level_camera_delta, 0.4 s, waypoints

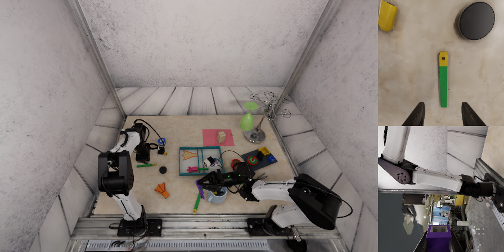R 47 666 270, -98 -6 -18, -6 100 0, 23. L -245 810 471, 4 100 5, 11 4 -99, 40. Camera 886, 0 74 67, 100 0 0

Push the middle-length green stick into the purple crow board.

R494497494497495503477 L485500497495499503501
